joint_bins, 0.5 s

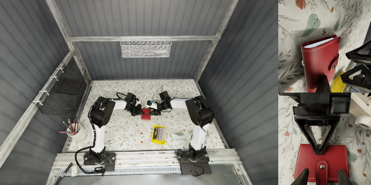R joints 21 111 60 -11 -42 -53, 333 -46 50, 6 76 -65, 100 -7 1, 45. L joints -28 118 66 -13 43 -37, 327 6 31, -4 -75 -66, 0 -66 75, 0. Camera -148 42 876, 64 -1 -77, -2 -100 -1

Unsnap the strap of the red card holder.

128 130 126 132 128 128 88 128 128 128 128 128 128 0
